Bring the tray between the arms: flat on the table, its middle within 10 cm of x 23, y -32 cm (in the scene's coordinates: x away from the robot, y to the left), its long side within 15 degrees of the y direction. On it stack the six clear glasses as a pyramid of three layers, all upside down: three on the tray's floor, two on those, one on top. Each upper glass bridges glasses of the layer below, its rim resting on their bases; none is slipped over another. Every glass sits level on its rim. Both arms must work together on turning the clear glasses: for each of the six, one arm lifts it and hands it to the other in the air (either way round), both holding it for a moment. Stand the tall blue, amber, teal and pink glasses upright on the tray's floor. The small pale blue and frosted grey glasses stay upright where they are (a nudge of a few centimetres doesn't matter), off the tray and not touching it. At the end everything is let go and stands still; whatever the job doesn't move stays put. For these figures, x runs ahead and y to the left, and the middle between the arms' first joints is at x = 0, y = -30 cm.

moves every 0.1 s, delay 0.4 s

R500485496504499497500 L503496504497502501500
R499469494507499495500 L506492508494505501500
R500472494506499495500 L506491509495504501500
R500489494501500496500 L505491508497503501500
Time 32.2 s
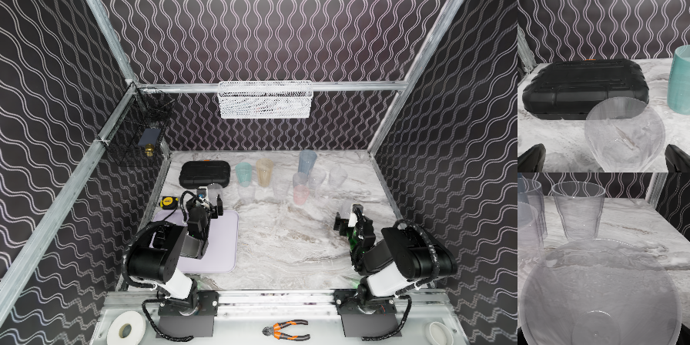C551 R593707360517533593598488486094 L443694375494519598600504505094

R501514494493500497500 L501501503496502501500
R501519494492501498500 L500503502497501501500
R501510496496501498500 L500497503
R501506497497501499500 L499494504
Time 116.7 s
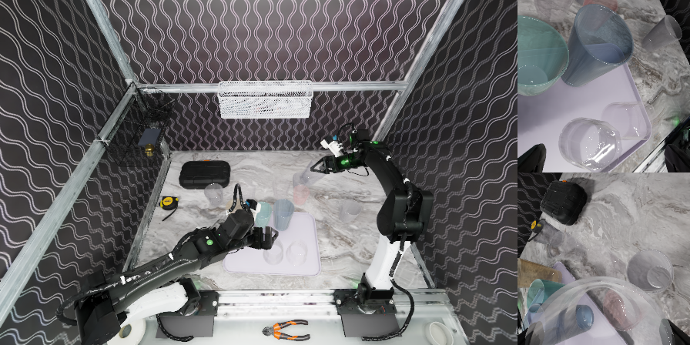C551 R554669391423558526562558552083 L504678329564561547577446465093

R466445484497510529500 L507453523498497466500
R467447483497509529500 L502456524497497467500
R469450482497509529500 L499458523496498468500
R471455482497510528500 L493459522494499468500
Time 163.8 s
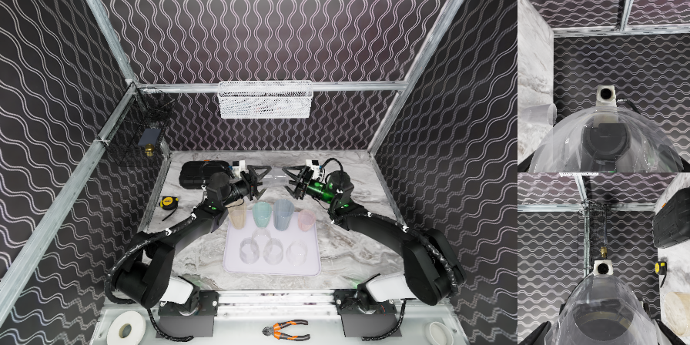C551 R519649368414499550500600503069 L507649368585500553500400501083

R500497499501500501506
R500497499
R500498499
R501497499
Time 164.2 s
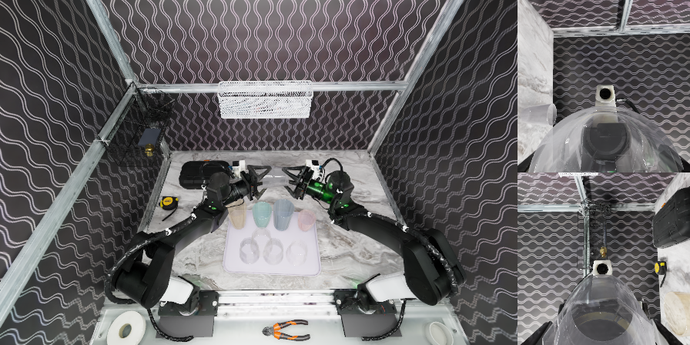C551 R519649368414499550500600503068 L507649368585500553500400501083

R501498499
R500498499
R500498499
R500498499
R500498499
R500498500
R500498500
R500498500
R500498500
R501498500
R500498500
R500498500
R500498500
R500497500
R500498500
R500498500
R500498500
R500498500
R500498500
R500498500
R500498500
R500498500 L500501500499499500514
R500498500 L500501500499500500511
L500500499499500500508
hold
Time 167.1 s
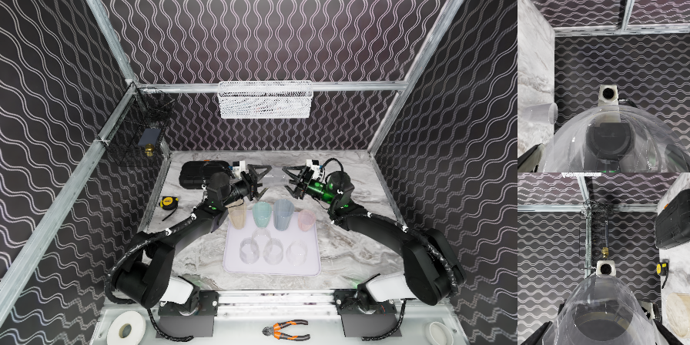C551 R519648368414497550499600504068 L507650367585501552500400501094

R513502491 L476503481500503500500
R516502484501498492500 L474505484501504505500
R519503480504498486500 L477509487501505510500
R520508470505497479500 L477516491502505516500
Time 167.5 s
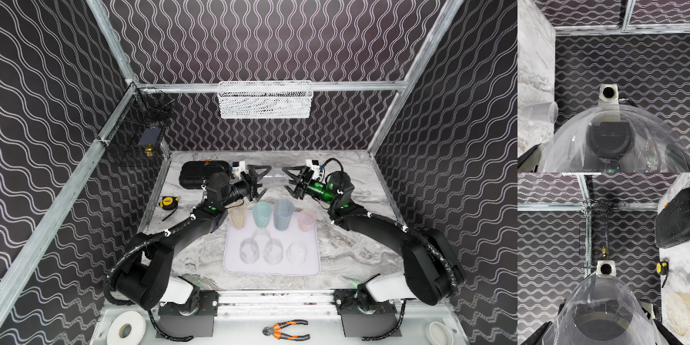C551 R519648367413497549499600504068 L506650366586502552500400502094

R519516464506496473500 L479520495504505521500
R514532459501495469500 L485515498507507523500
R512542458498494466500 L488506503511507525500
R509543469495496472500 L493497503512507518500
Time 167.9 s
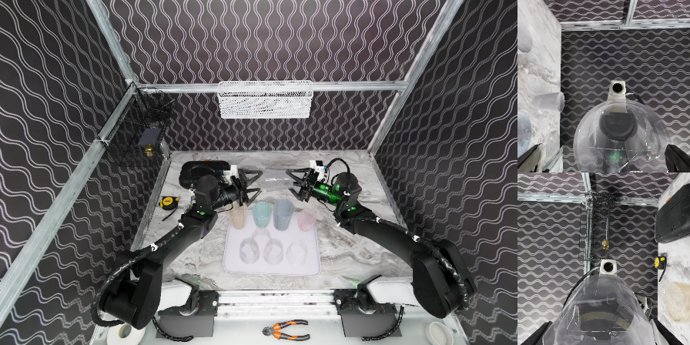C551 R523644362412497547503599511068 L498651362586507550505400505094

R510542466495496472500 L494503507511506519500
R511541462496496471500 L493511511510505521500
R511537467495497475500 L493507512510504517500
R513532463497497474500 L493505516511504519500
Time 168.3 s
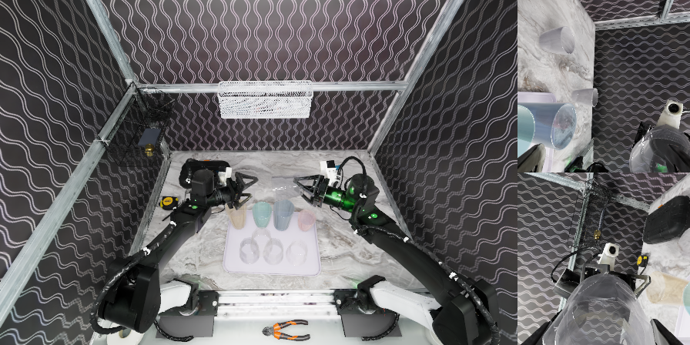C551 R528640350411508546522594525068 L492658361584527546527404506094

R515534461497498471500 L493506519512504521500
R514534467496498474500 L494502519512503518500
R516534463497498472500 L494505520512503520500
R518537462498499469500 L493508521511503522500
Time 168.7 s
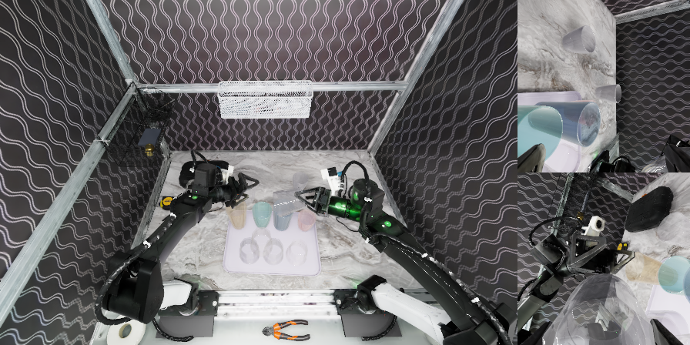C551 R529643340413523543538587532068 L491664362580542542546411502094

R517540456499498466500 L493510527512504526500
R520539457501498464500 L493512528512505528500
R523542465502500462500 L492514526511505529500
R523545472503501460500 L492514526510505529500
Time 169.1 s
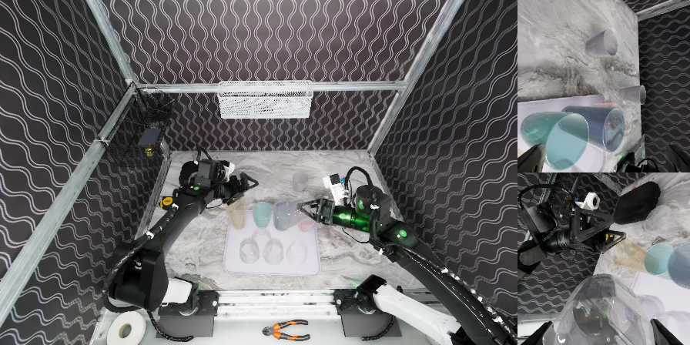C551 R530644329417535543552576538068 L489668367572556542562422498094

R522547481505502460500 L491515525509505529500
R520547488506502459500 L491516525508505529500
R516549500507501459500 L490518523507505529500
R512547508507499459500 L491519522506506529500
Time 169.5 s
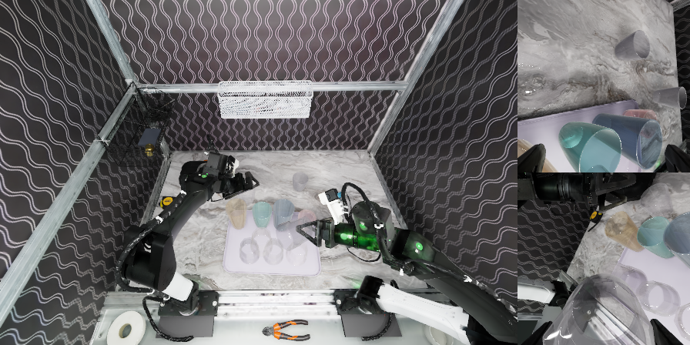C551 R529646316421547540562563547068 L488673372559570541579439492094

R508545517507497461500 L491518521505506528500
R506541518506495464500 L492514520504505526500
R507535515504494469500 L493509518504504521500
R510528513503494474500 L494505516504504516500
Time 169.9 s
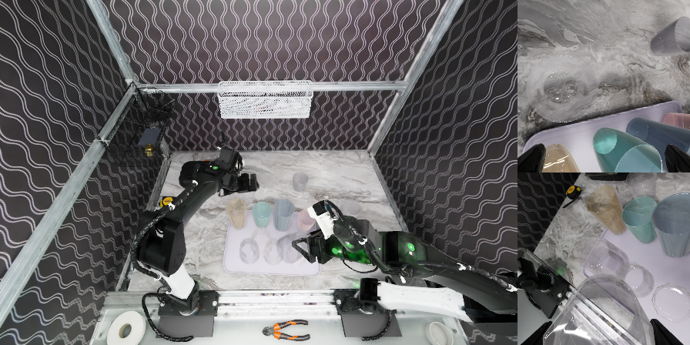C551 R527654311435564541574542553068 L486681376540583539592462487094

R512524511502495478500 L495502515504503512500
R512523510501495480500 L497501515504503509500
R512523507500496481500 L499500515504502507500
R512520506500497483500 L501499514504502506500
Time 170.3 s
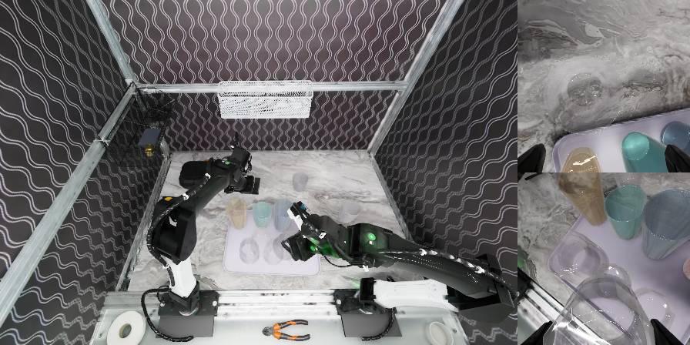C551 R521664316450576543579520557068 L485687378521591536597485483094

R511519504499497484500 L502499514504502505500
R512518504499497485500 L502498514504502504500
R512518505499498485500 L502498513504502504500
R513519504498498485500 L502498513504502504500
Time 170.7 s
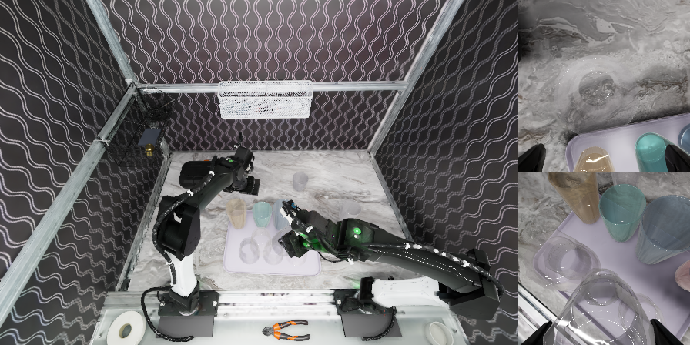C551 R519667319456579543579512561068 L483690379513593534598493481094

R514517502498498486500 L503497513504502503500
R515515500498499487500 L503497513505502502500
R516514498498499487500 L503496513505502501500
R517513497498499488500 L504496512505502501500
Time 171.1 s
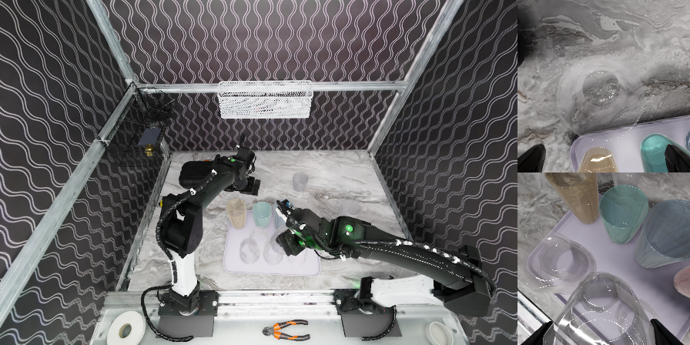C551 R518669321458580543578508562068 L483691380509594533598497481094

R517514497498499487500 L504496512505502500500
R518514497498499487500 L504496512505501500500
R517513497497499488500 L504496512505501500500
R517512496497500489500 L504496510504501500500
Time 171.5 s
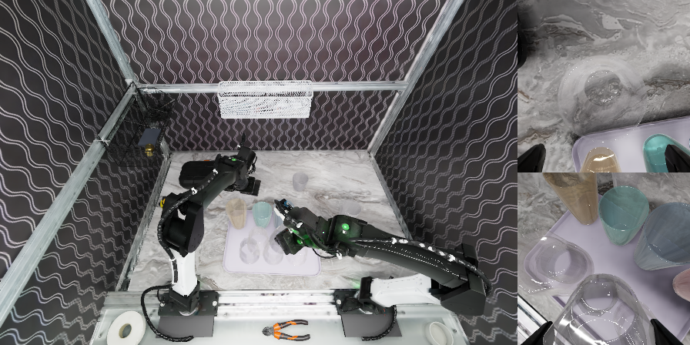C551 R517670322458580543578507563068 L483691380508594532598499480094

R516510496497500491500 L503497507
R512508496498500493500 L501498503
R509505497498500496500
R505503498
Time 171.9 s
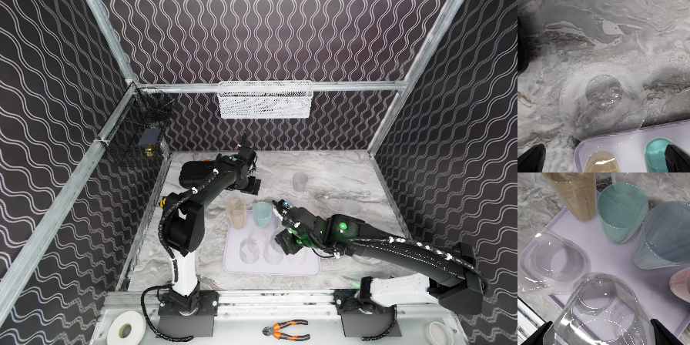C551 R518671323462582542577503564068 L483690382507593535598500479094

R502502499
hold
hold
hold
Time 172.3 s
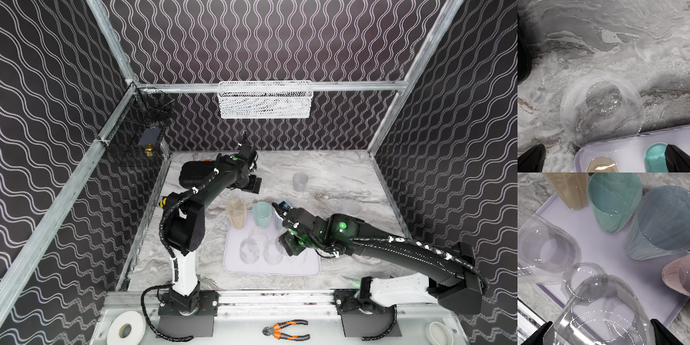C551 R521673322466585541577500564068 L484690383508593537598500478094

R499507500 L499515499
R499514500500500500500 L498530499
R499515500 L498532498
R499518500 L499533504
R498517501 L501530514
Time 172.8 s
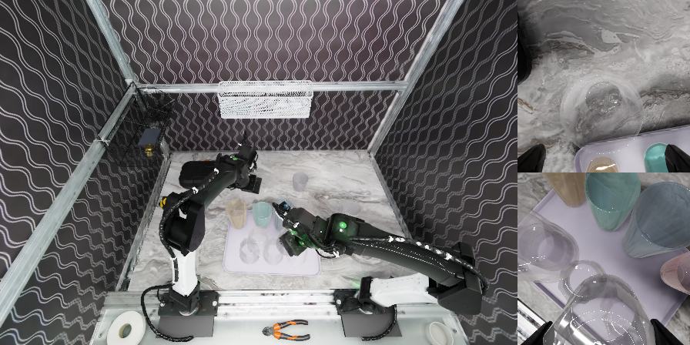C551 R521673322467585541577499564068 L484690383508593537598500478094

R497517501 L503527519
R498514501 L502525519
R497508501 L500515513
R499508500 L500503511
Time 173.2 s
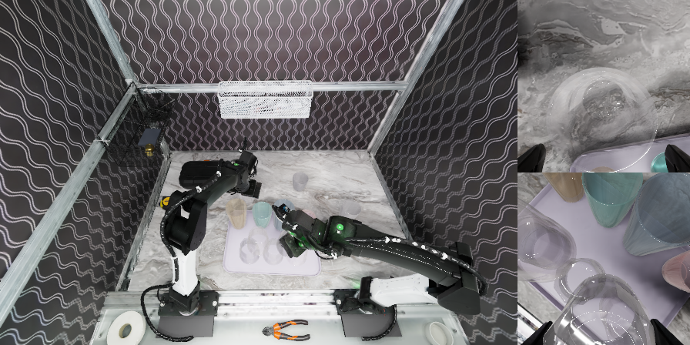C551 R521678322468586540577499563068 L484699384508593536598501478094

R501508499500500500519 L500495507502499498495
R501508499500500499519 L500495506502499498495
R502507498500500499512 L499496504501499498492
R502506498 L499497503501499499492
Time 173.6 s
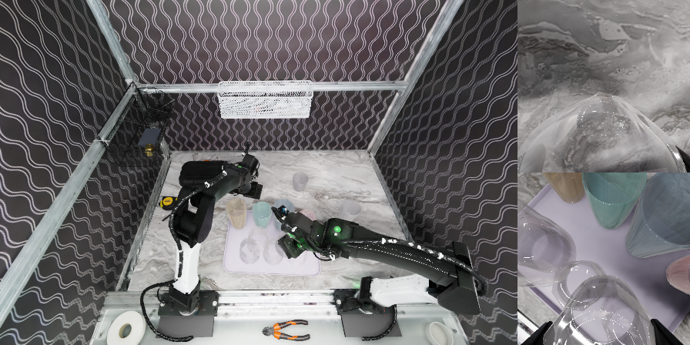C551 R521679322467585541577500563068 L485707387507594534597501478094

R502506499 L499497503500499499492
R501503500 L500497502500499499492
L501498501500500499492
L500500499500500499495
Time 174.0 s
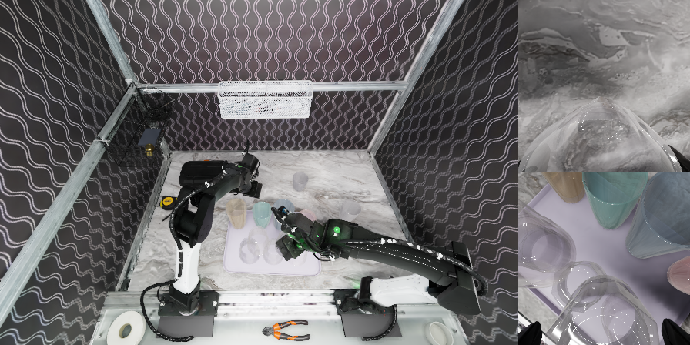C551 R521680322467585541577499563086 L485706388507593536597501478085

L500501499499500499495
R510489492499501498500 L502484497498499496506
R519477484498502496500 L504467497496499492500
R525467483496503499500 L507452495496498488500
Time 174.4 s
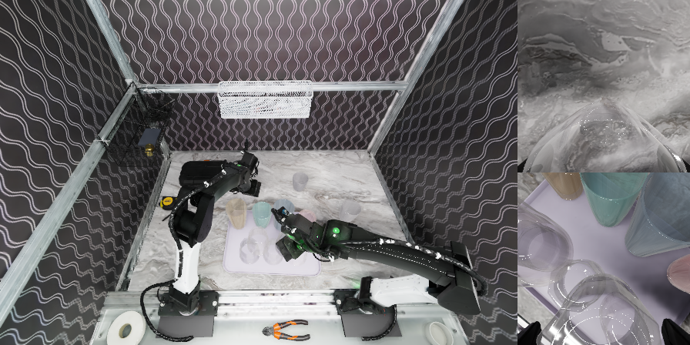C551 R521681322468585541577499563086 L485705389508593537598501478082

R524460486495505504500 L508445493496497484500
R523466493493507508500 L508449487495497482500
R519474495491507511500 L510449483494498480500
R514480500489507515507 L512450483496498478500
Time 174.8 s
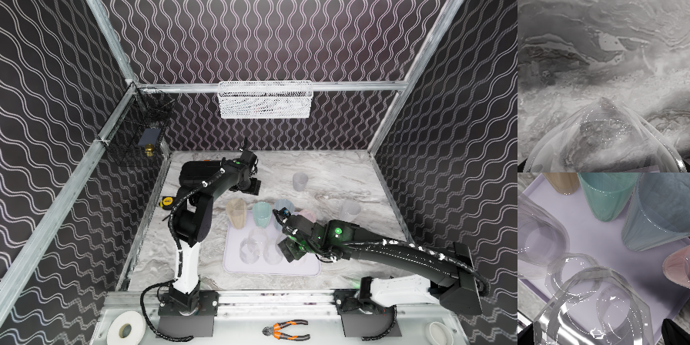C551 R523679320470586541578498563086 L485701390511593535598496478082

R507480503489505520507 L514450483497498476500
R501481506489505524500 L515453482497497475500
R496482508490503526500 L516455483498497473500
R491486510490502527500 L517458484498498473500
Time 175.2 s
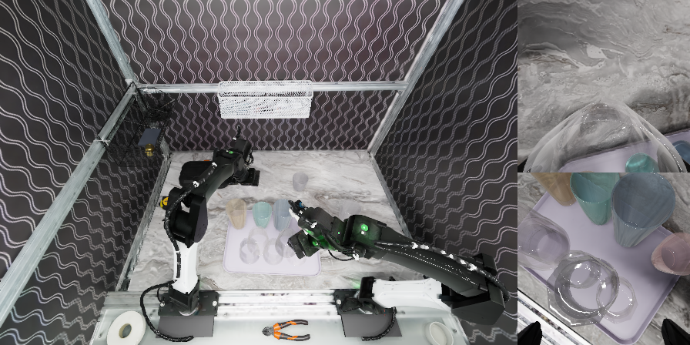C551 R530668320465584541582507557088 L487689389525592531596480482082

R488486513491501528500 L518462483498498472500
R486484515492501529500 L519464485498498472500
R484482516493501531500 L519465485499498471500
R484480517494501532500 L519463486500498470500
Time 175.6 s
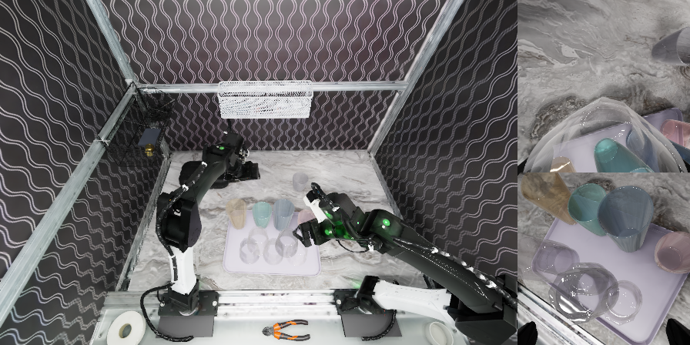C551 R535663326450578539584531545093 L490676386545584530589456488082

R484479519494501532500 L519461486501498470500
R484477520495501532500 L520460487501499470500
R484475521495501532500 L520460487502499470500
R484476522495501532500 L520461486502499470500
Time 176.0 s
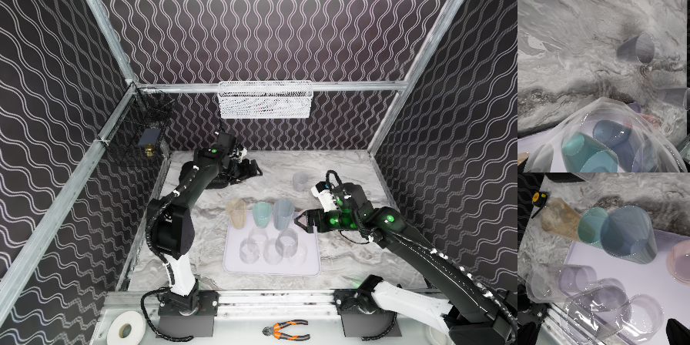C551 R535662333436567538577554535093 L493670382563572529577436494082

R485477523495502532500 L518462485502499470500
R486477523495502532500 L519461486503500470500
R488475524495502532500 L520460485504500470500
R489472524496503531500 L520461485505500471500
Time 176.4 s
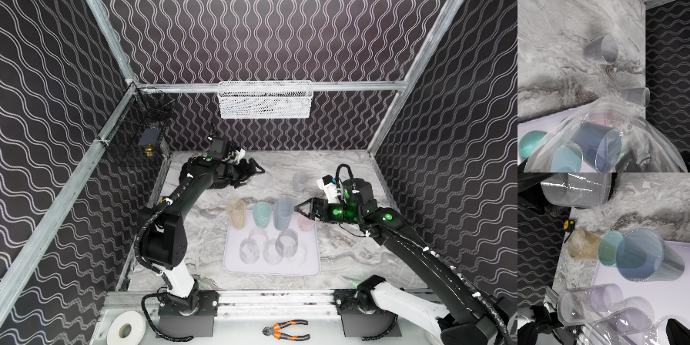C551 R534659340424552540564572527093 L496664378575558531561421499082

R491471523497503530500 L519462484505500472500
R492473515499501523500 L516464487506502479500
R494474514499501521500 L514465487507502481500
R495476512500501520500 L512467487507501482500
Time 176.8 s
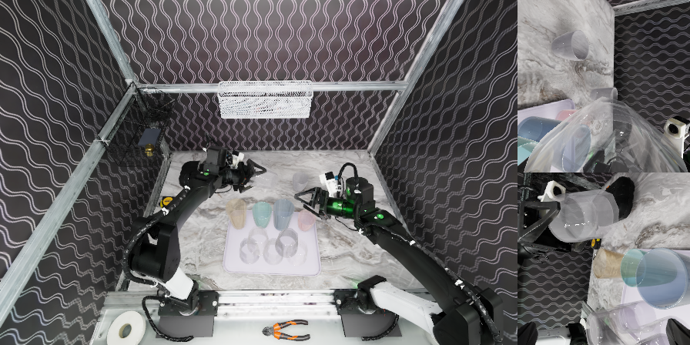C551 R533657349416531544541590514093 L500660374586537534537407505082

R496480511499501518500 L512473484506501483500
R497484508499500514500 L510476486506501486500
R497483507500500513500 L508475489507501488500
R498484507500500512500 L507475489507500488500
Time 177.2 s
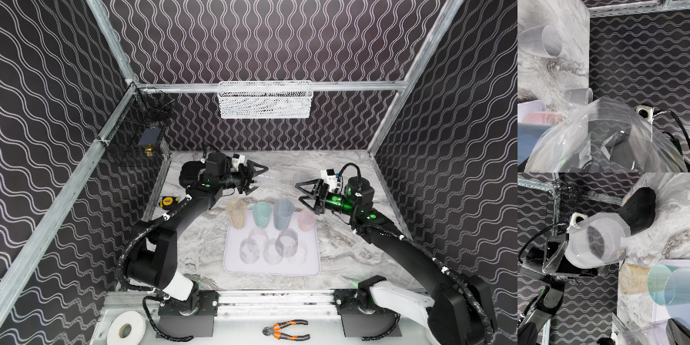C551 R532653354413517547524597509093 L503657373590524536523403506082

R498488508499501511500 L507478488507500488500
R499489508499501511500 L507480487506499488500
R499490507499501510500 L505480489507499490500
R499492504500500507500 L503480492507499492500
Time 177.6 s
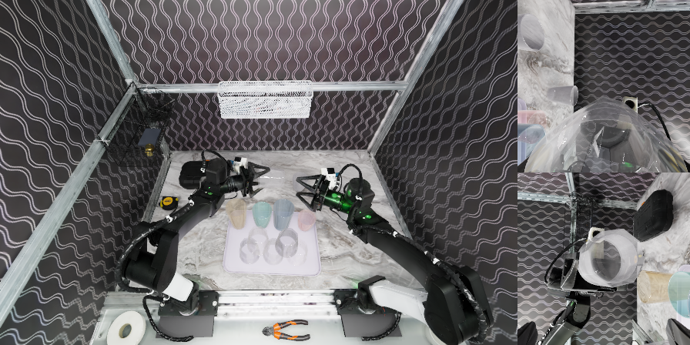C551 R531651357413507549512599506093 L505655371592514536512401507082

R499493502501500504500 L501481493507499494500
R499493501502499503500 L501484494506500496500
R499496500 L501487493506500497500
R499497500 L501488493505500497500
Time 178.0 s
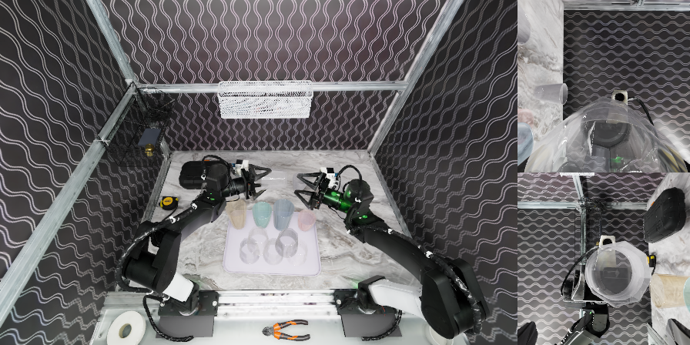C551 R531649360414501550502600502093 L507654369593506536504400507082

L501489493505500497500
L500491496504500498500
L500494498
hold
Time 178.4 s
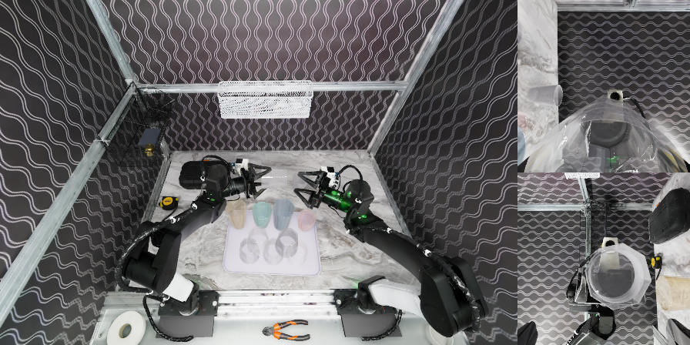C551 R531648360414498551500600504093 L507652368593504537502400505082

hold
L500502500
L500502500
L500502500
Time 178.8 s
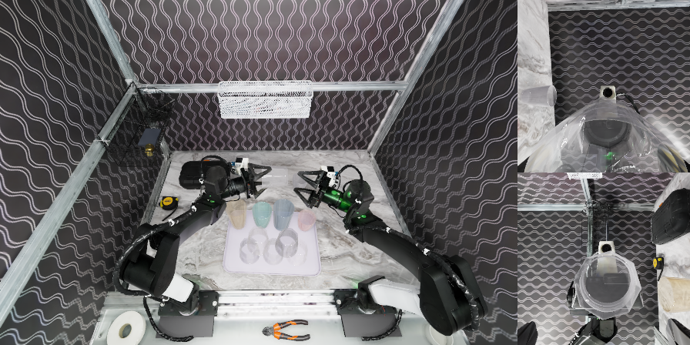C551 R531648360414497551499600504093 L507649367593500537500400501082

hold
hold
hold
hold
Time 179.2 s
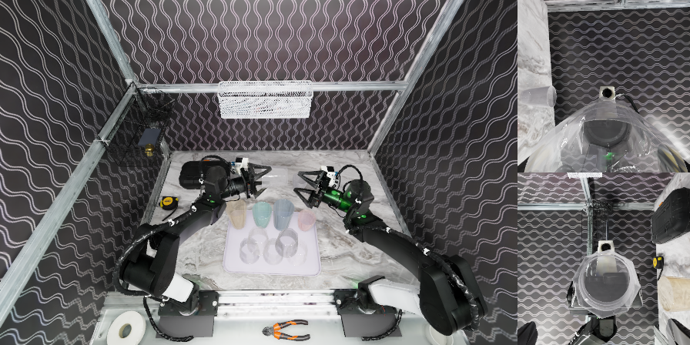C551 R531648360414497550499600504093 L507649367593500537500400501082

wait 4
R490501507
R481501513
R478498516
R478487515504500501500
R482479513506501502500
R485479512507502502500
R486482510506502502500
R488484509505502502500
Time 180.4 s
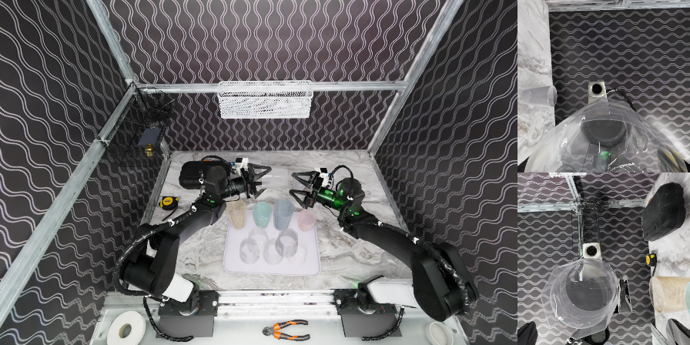C551 R526653364413502549501600498093 L507649367593500537500400502082

R489484508505502502500
R490483508505501502500
R489483507505501502500
R490484507505501502500
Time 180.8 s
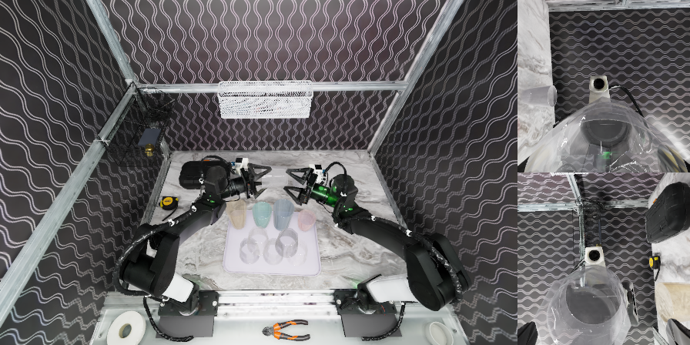C551 R522652366413501549501600499093 L507649367593501537500400501082

R492484505505501502500
R494484504505501502500
R496484503505501501495
R496484502505501501495
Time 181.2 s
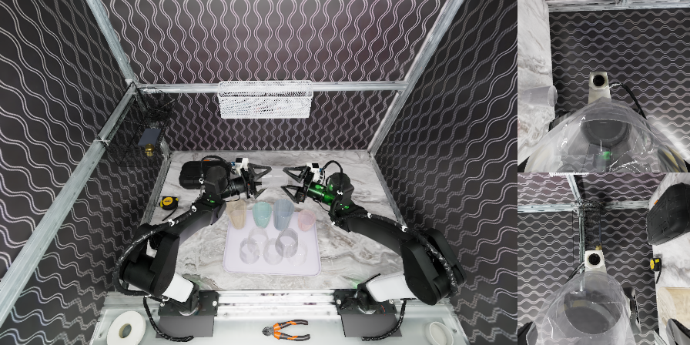C551 R520652368413501549501600500093 L507649367593501537500400501082

R496485502504501501492
R496486502504501501492
R497488501504500501492
R499493501503500500492
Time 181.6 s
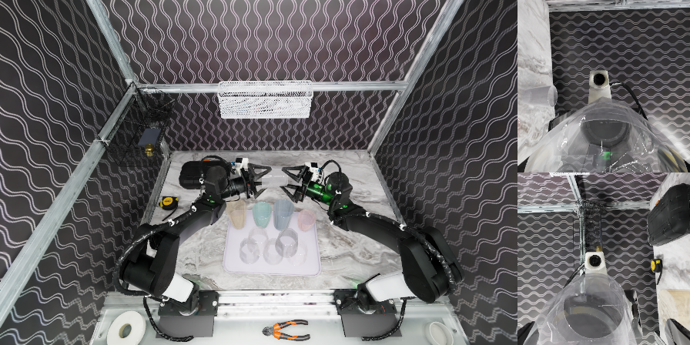C551 R519652368413501550501600500090 L507650367593501537500400502082

R500497500501500500492
R500498500501500500492
R500498500501500501492
R500497500501500501492
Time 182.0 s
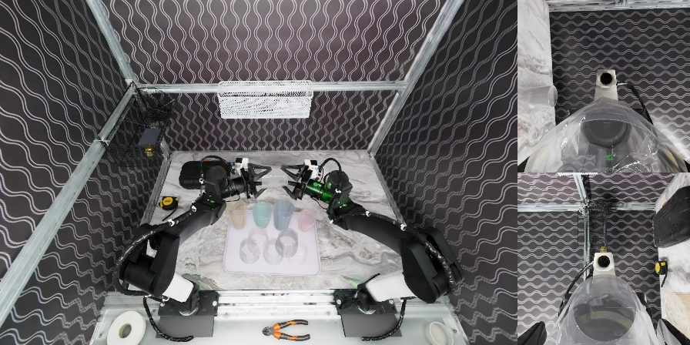C551 R518649369413498550500600503078 L507650367593501537500400502082

R500497500501500501492
R500497500501500501495
R500497500501500501506
R500497500
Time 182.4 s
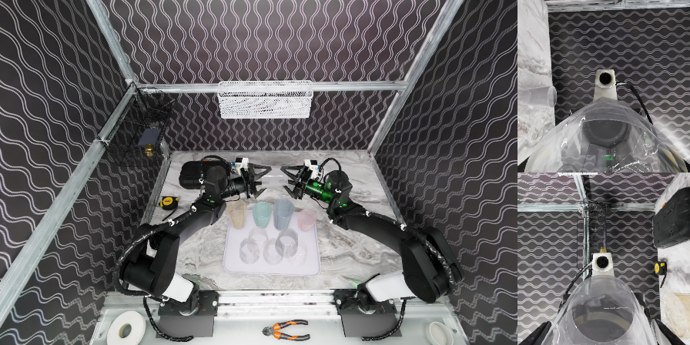C551 R518649369413499550500600503070 L507649367593500537500400501082

R500497500
R500497500
R500497500
R500497500
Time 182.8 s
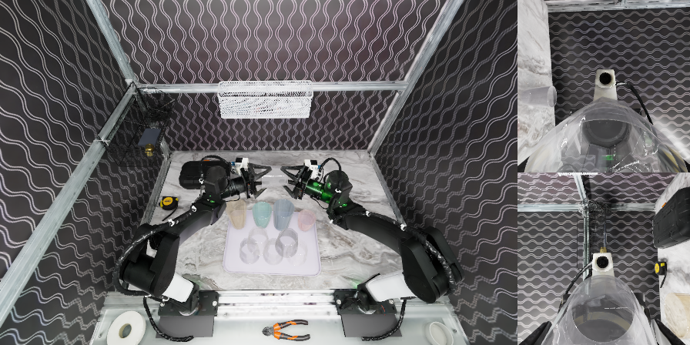C551 R518649369413499550500600503070 L507649367593500537500400501082

R500497500
R500498500
R500497500
R500498500
R500498500
R500498500
R500498499
R500498499
R500498499
R500498500
R500498499
R500498499
hold
R500498500
R500498499
R500498499
hold
R500498500
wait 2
L500501500499500500514
L500501500499500500512
L500501500499500500508
R501503500
R501503499
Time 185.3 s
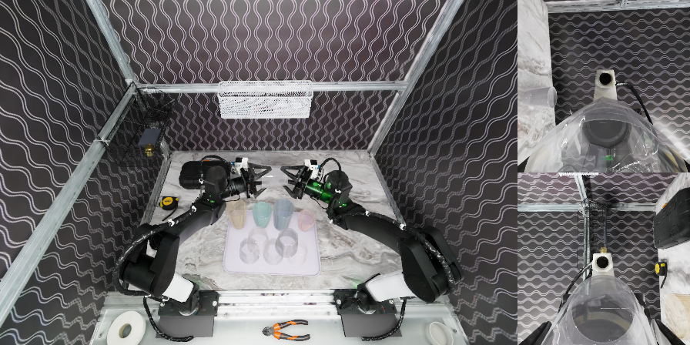C551 R518649369414498550500600504070 L507649367593500537500400501084

R501503500
R506504496 L488502493500502501500
R512504492498499498500 L475503485500504501500
R513504491 L474503483500505501500
R513504488500497494500 L467502483500503501500
R512505487502497488500 L465502482500503501500
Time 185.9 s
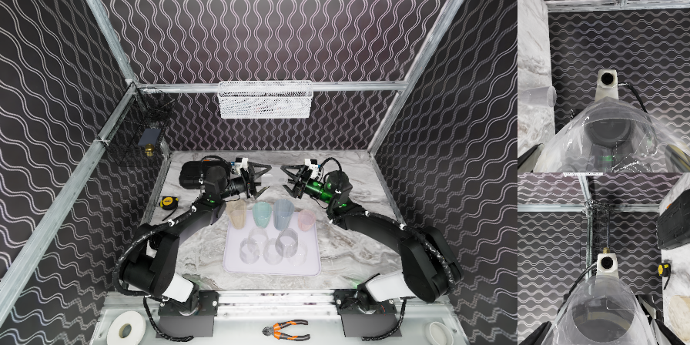C551 R518647369414496550499600505070 L507649367593500537500400501093

R509509488501497488500 L470505485
R503514484501495481500 L469501485501502501500
R499519483501493476500 L468498484503502500500
R497519480502493472500 L461499485504500500500
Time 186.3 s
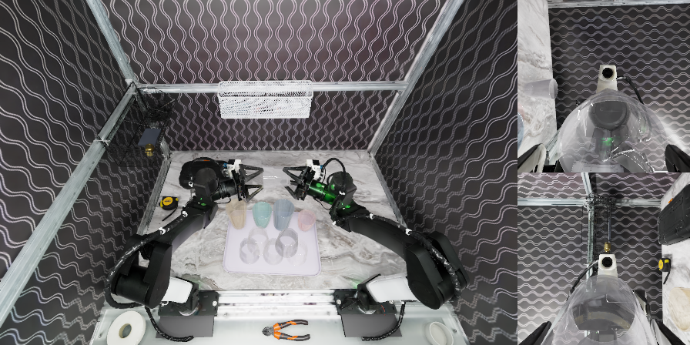C551 R520646366412496548499600507070 L498649363594501535500400502094

R497520476503493470500 L461499486504499500500
R495524473502492468500 L477498489504501500500
R495527472502493467500 L490498491504502500500
R496529473502494466500 L499498493503503500500
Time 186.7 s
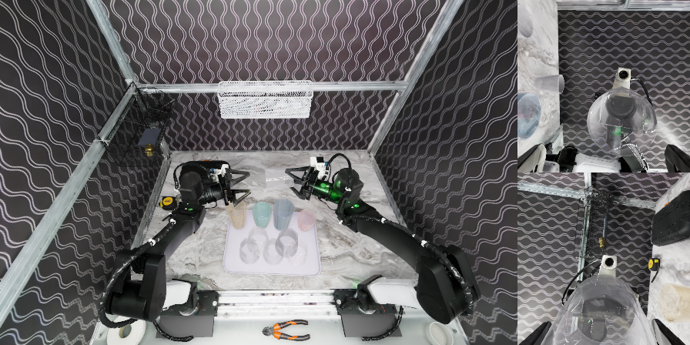C551 R522642362411503546511598516070 L487650360593502537500400505094

R498530472502495465500 L500498495503502500500
R499528472502495465500 L500496496504502500500
R500527472503495465500 L500496497504501500500
R502528473503495464500 L500496497504501500500
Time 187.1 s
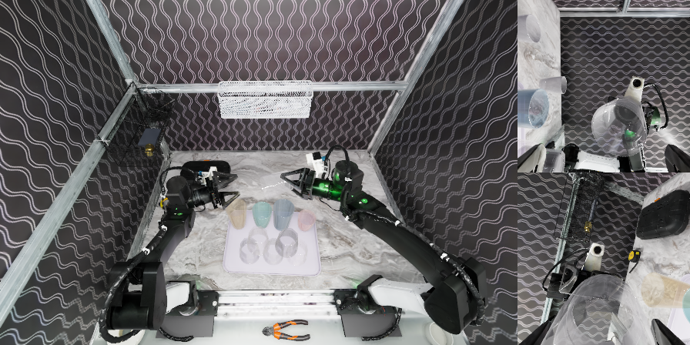C551 R518639355410519540531591528070 L479650358592502539500400505094

R502531473502496463500 L499497498504500500500
R503534475502496462500 L499497499
R505535475502497462500
R508535476503497461500
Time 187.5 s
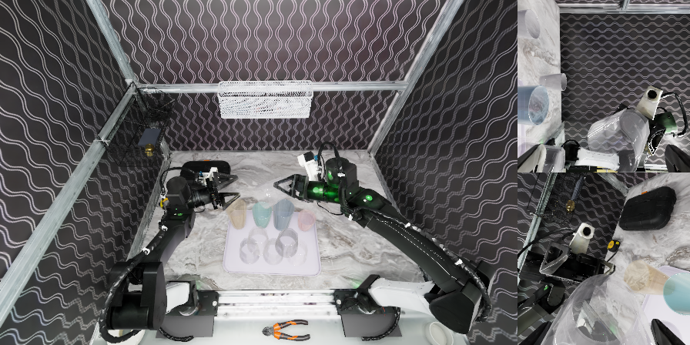C551 R514638347415536539551577539070 L479650357593501538500400504094

R509533476503497461500
R511533477504496461500
R514534478504497461500
R517536479503497461500
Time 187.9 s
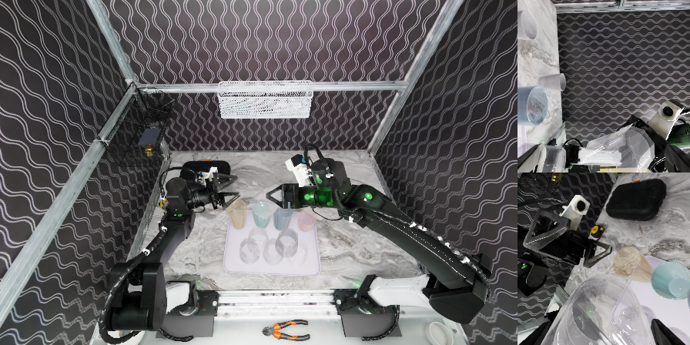C551 R509637338424552538565559548070 L479650356593500537500400501094

R519535482503497464500
R520533485502498467500
R522530490501499473500
R521527492500499476500
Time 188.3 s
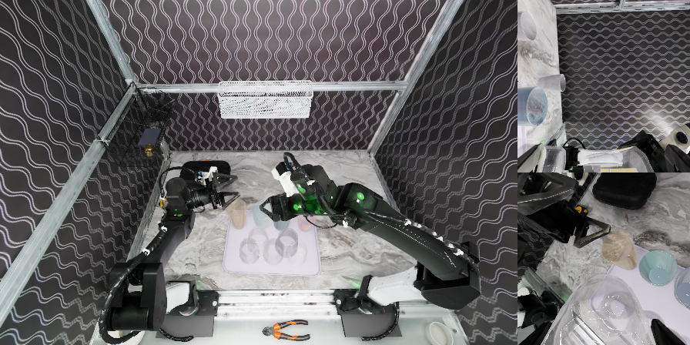C551 R505639331437567540574537556070 L479649357593500537500400501094

R520525493500499478500
R518524491500499478500
R516524489500498478500
R517525489500498478500
